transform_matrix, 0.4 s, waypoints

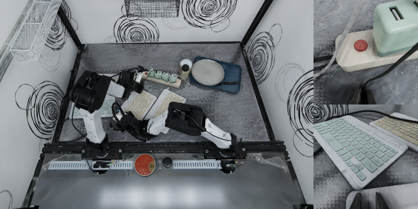R 191 250 18, 58 72 -39, 77 -63 -2, 21. L 412 123 13, 65 -40 -65, -52 -86 0, 8. Camera -168 28 854, 45 0 -89, -1 -100 -1
right matrix: 0.259 0.774 0.578 0.191 0.294 -0.634 0.716 0.250 0.920 -0.015 -0.392 0.018; gripper: 0.021
left matrix: 0.554 -0.516 0.653 0.412 -0.331 -0.857 -0.395 0.123 0.763 0.003 -0.646 0.013; gripper: 0.008

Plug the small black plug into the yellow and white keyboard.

right matrix: 0.308 0.738 0.600 0.205 0.388 -0.673 0.630 0.233 0.869 0.039 -0.493 -0.001; gripper: 0.022
left gripper: 0.000
